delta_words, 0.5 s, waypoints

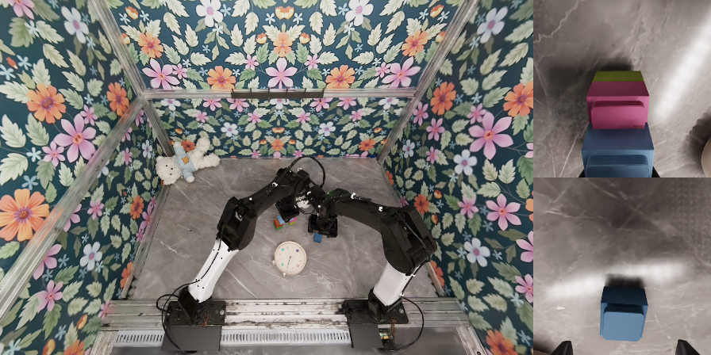R 213 834 389, 0 100 -1, 98 0 -19, 63. L 75 819 458, -2 100 -4, 38 -3 -92, 31. Camera 886, 0 77 64, 100 0 0

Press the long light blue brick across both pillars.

R right 0 open 1 L right 3 down 12 away 9 tipaway 1 cw 2 close 31
